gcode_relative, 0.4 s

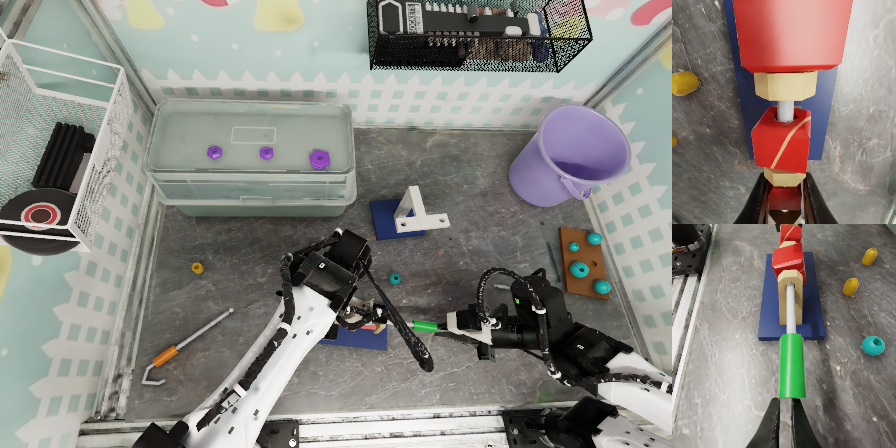R 186 -79 79, 9 80 -59, 99 -14 -3, 7. L 224 164 93, 1 1 -100, -99 14 0, 20. Camera 127 179 750, 40 -8 -91, -4 -100 7

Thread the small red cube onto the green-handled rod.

T1 G91 G1 X0.0 Y0.1 Z0.0 A-0.1 B-0.2 C-0.1 S6.2
T2 G91 G1 X0.0 Y0.0 Z0.0 A0.0 B0.0 C0.0 S0.0
